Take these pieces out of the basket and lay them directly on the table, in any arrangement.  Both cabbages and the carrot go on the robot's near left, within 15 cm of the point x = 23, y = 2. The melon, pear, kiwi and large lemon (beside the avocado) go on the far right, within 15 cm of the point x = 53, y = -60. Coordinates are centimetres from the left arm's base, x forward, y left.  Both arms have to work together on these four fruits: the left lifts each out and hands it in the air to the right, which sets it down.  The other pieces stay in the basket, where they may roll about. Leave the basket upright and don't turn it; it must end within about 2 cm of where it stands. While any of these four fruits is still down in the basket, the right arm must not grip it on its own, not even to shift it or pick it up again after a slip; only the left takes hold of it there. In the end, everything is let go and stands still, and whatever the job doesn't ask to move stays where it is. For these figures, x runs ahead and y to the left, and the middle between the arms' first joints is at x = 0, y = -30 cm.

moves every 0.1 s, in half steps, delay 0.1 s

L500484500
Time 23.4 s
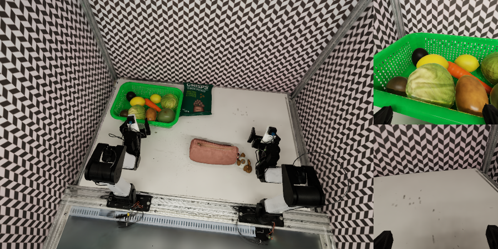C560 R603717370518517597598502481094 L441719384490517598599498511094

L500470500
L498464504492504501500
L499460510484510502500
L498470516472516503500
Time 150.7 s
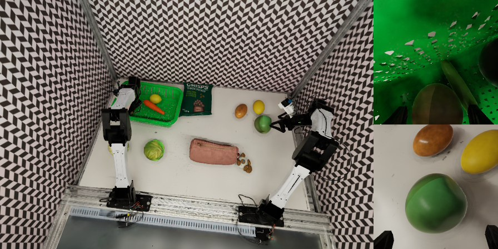C560 R622720385442573538571522567092 L423739412466592519555503583063

R498480500506498499500 L500494502
R498480502506500499500 L500492502
R498480504506500499500 L500494500
R498480504506500499500 L500494500
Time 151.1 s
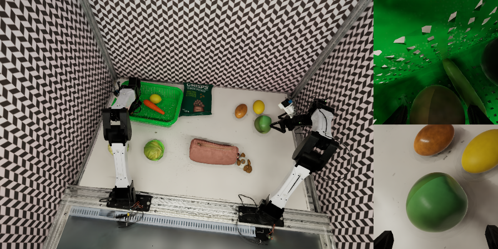C560 R622720384442572537571522567092 L423740412466592519556504583063

R498484504 L500494500
R498490502 L500494500
L500494500
L500494500
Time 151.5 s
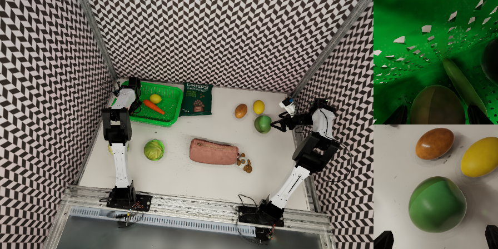C560 R622717385442572539571520568092 L423740412466592519556504583063

L500494500
L500494500
R500504502 L500494500
L500492500
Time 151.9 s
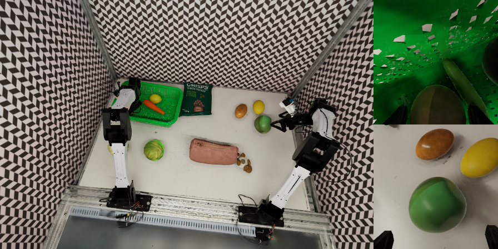C560 R622717385442571539571520568092 L423740412466592519556504583063

L500492500
L498492502
L500492502
L500492502
L500492502
L498492502502498500460
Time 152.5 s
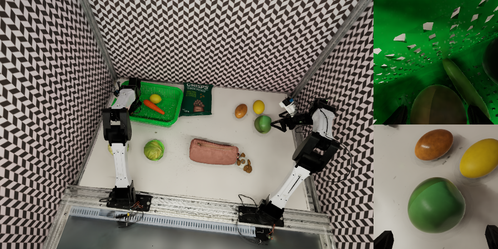C560 R622717385442571540571519568092 L423740412466592518556504583063

L498494502502498500460
R500504498 L500494502502500500460
L500494500500500500460
L500496500500500500460
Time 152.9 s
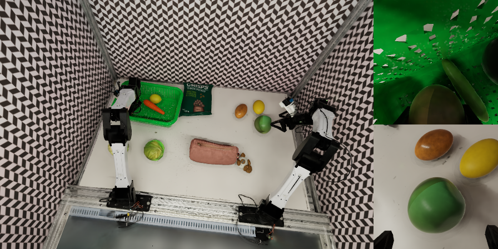C560 R622717385442571540571519568092 L423740412466592519556504583047

L500498500500500500460
hold
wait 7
R494480501502502504473 L502476504
R486460499505502508473 L505456508
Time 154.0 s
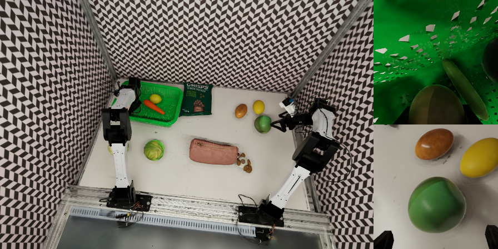C560 R622717385442571539571519568086 L423739411466592519556504583047

R470438499509504513486 L513424509502502498490
R454418499514506517500 L520408504499504494490
R440412498516508519500 L535414490498508484490
R430418503516506521500 L550424481497514474490
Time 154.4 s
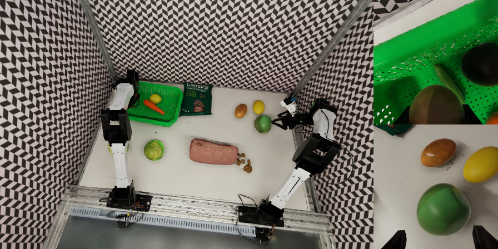C560 R619711384440568543571521567066 L423726415466591523556500583047

R433436509516506519500 L558448472493518471490
R431450511514506521500 L574462473495522466490
R431456511514508523500 L588470475496526462490
R439456512516508519500 L586480477498524464490
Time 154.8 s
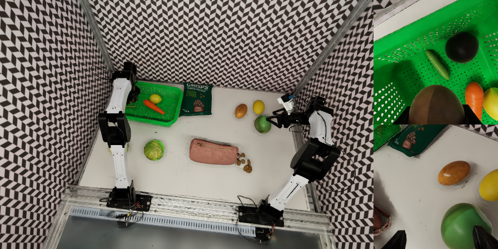C560 R608704382435560547571525565066 L430714413479594526561492579047

R435454514518508518500 L592482479500526464490
R433452517520508518500 L596486478500526462490
R437458516520508518500 L592494479498524464490
R434458519520508518500 L599494480500524462490
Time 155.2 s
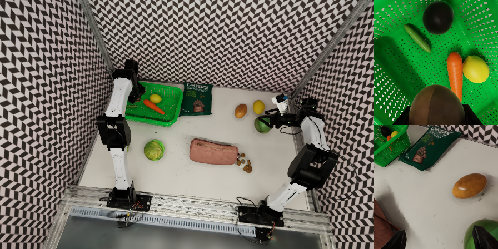C560 R597701381432552552571529564066 L442708410496595530566480572047

R434460521520508518500 L601494480500526462490
R438460522520508516500 L595494483502524464490
R438458522522508518500 L599488486504524461490
R436456522524508518500 L603486486506526459490
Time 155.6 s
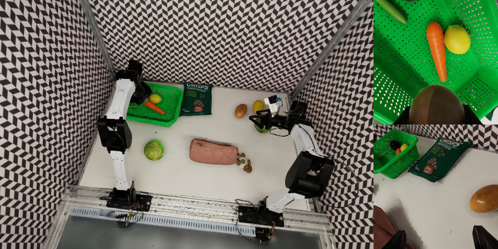C560 R586699381429544556570534563066 L454705407514594530569469565047

R440456520522508516500 L598488490506524461490
R438452522524510516500 L601486488506524461490
R438452524524512516500 L603484490506524459490
R444454524523514514500 L600484490506522461490
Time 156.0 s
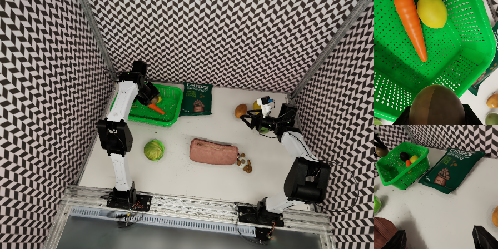C560 R574698380426534558568538563066 L467702404531590530570457557047

R444452524524516516500 L601480488506524459490
R444450524526518516500 L603478488508524457490
R448450523526518516500 L597478488506522459490
R444446524528518515500 L601476486506522457490
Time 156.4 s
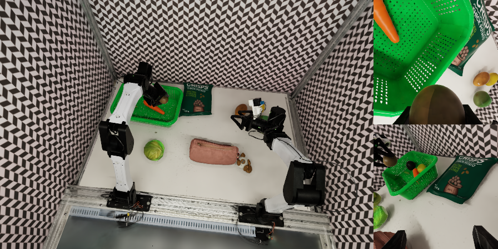C560 R562697380426527561566541563066 L479699401547583529568445549047

R444444524528518517500 L605474488508522457490
R448446521526518518500 L599476486506522459490
R448446521526518520500 L601472486508524457490
R446450521526520522500 L603468488508524455490
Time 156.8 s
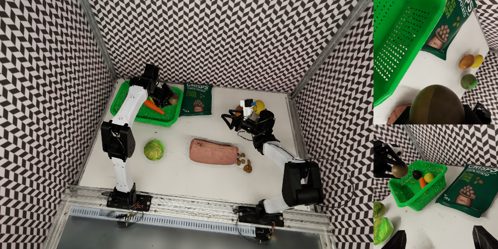C560 R551695380426518565565542563066 L493696399562574526562434542047

R450456521524520520500 L595470487508522457490
R454466523520518520500 L595468487508524459490
R464468524518518518500 L587468485508522461490
R470470523518518516500 L579468488506520463490
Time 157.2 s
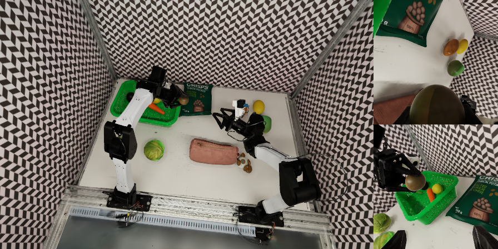C560 R541691380427508567564543564066 L505693397575563522554424535047

R476472518516516515500 L569474487505518467490
R481474516513516513500 L557476490505516471490
R488478517513514513500 L549482491504516476490
R489482515511514511500 L541486492504514478490
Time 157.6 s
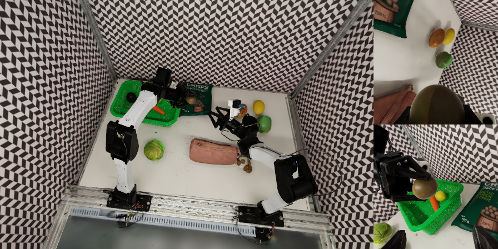C560 R535689381429502570564543564066 L514690395582554519547417530047

R491484515511512509500 L537488490502514480490
R491484513511512509500 L535494490502514482490
R491484513511510509500 L535494490502514482490
R491486513509510509500 L535496490502514484490
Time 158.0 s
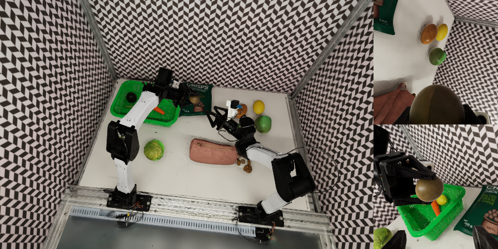C560 R533689381430499571564544563066 L517687395585549518543414527047

R495486513509510509500 L531500491500512484490
R499482512509510507500 L525502491499510486490
R501484512509508507500 L519506492499510488490
R503486512509508505500 L516506494499510490490
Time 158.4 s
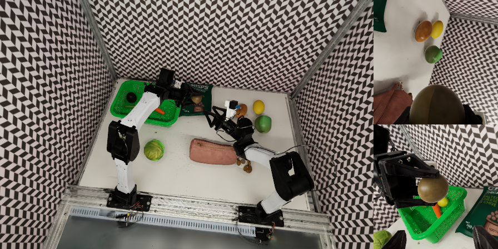C560 R531689381431498572564545563066 L519686394587546517541413526047

R501486512509508505500 L515504492499510492490
R501486512509508505500 L515506492499510492490
R501488510506506503500 L514508495499508494490
R503486506506504503500 L510510497500506496490
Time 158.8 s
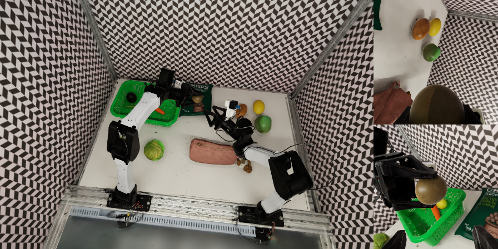C560 R531689382432496574565544562066 L520686394589543515539411525047

R502486504 L506512499
R500490502 L502512502
R498494502 L500514504
L500512504
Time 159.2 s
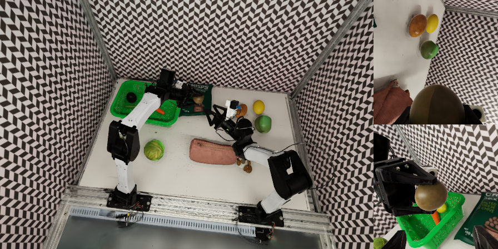C560 R532687382434494575565544562066 L521685393590541513538410523047

L500512504
L500508502
hold
hold
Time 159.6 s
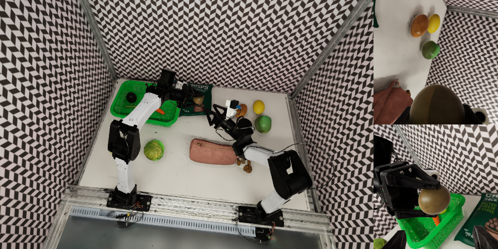C560 R532687383434493575565543562066 L521687393590542513538411524047

hold
R500504500
R500504500
hold
hold
R500504500
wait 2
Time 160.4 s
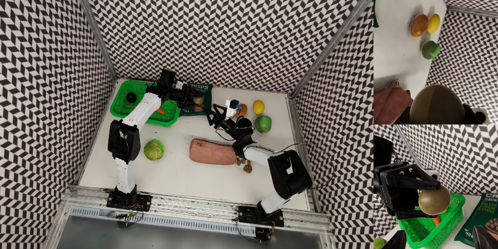C560 R532687383434493575565544562066 L522687393590542513538411524047

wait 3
R483498514
R465496528
R453494537
R457498536
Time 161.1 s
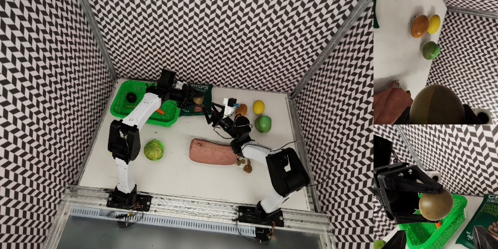C560 R528686385433493574564544563066 L521687393590542513538411524047

R471500533
R483502528
R486502523
R488502519
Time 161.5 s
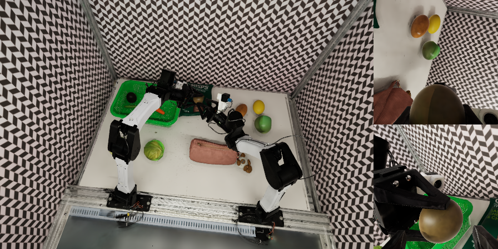C560 R523686390432493573564544563066 L521687393590542513538411524047

R488502517
R487502515
R487502513
R487502513
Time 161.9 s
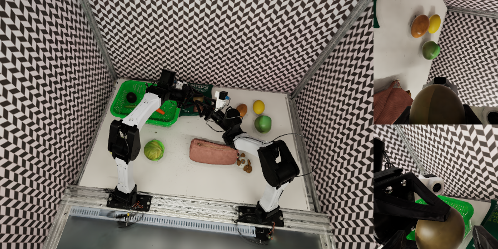C560 R521686393433493574564544563066 L521687393590542513539411524047

R491500513
R495502509
R498502504
hold
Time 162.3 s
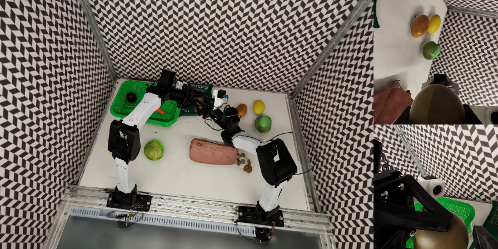C560 R519686395433493574564544563066 L521687393590542513539411524047

hold
R498502502500502500460
R498500502500502500460
R496500502500500500460
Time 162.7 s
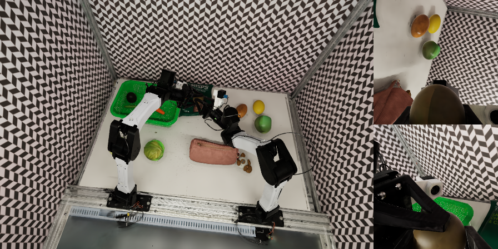C560 R519686395434494575565544562045 L521687393590542513539411524047

R496498500502498500460
R496498500502498500460
R496498500502498500460
R496498500
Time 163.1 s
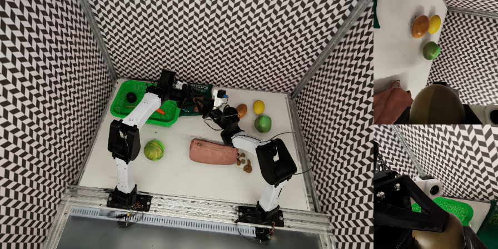C560 R519686395434494575565544561042 L521687394590543513539411524047

R496498500
hold
hold
hold
L502498498500500498522
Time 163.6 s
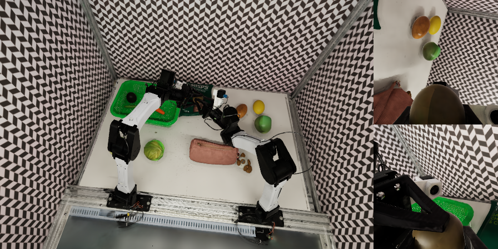C560 R519686396434494574565544562042 L521687394589543514539411524047

L502498498500500498522
L502498498500502498520
R502496498 L500494500
R504494500 L496494504
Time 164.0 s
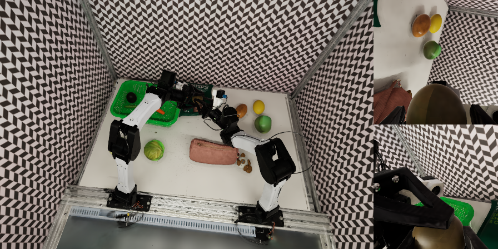C560 R518687396433494574565544562042 L522688393590543512539411525067

R504494500 L496494504
R522502502500502500490 L470482501
R541512504498502498490 L445470495
R538514502 L445472495500498500500
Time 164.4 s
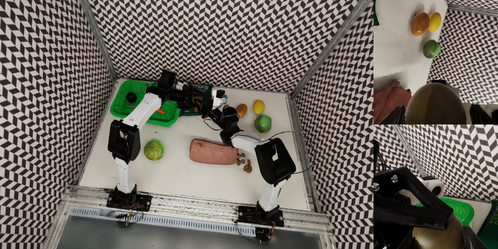C560 R519686396433494574565544562042 L521688393590542512538411525068

R554528501491504491490 L429474497501492510500
R564536496484504485490 L423478494502490518500
R559534490482502486490 L431482493500490520500
R565534488476504478490 L428498507501482530500
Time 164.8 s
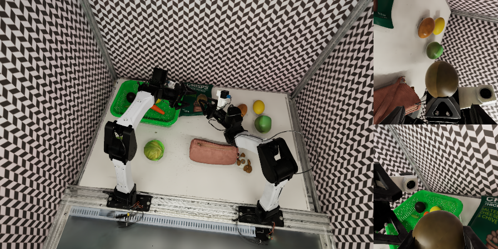C560 R526691397434499575568544560042 L511686394588545514540413528068

R566536481471506473490 L433514513500476538500
R570548477462506466490 L433530517497472547500
R574560475458508462490 L430536521495470551500
R574572475454508460490 L426540527495468553500
